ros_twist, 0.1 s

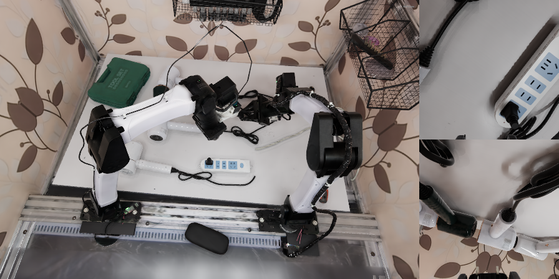R 366 -147 108, 14 76 -64, -96 -5 -28, 27. L 252 -32 151, 6 -16 -99, -79 -61 5, 28. Camera -131 -35 833, 47 2 -88, 5 -100 1

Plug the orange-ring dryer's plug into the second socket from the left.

right_twist: {linear: {x: -0.052, y: 0.070, z: -0.008}, angular: {x: 0.24, y: 0.20, z: 0.10}}
right_gripper: {position: 0.016}
left_twist: {linear: {x: 0.105, y: -0.013, z: 0.080}, angular: {x: -0.49, y: 0.18, z: 1.11}}
left_gripper: {position: 0.030}
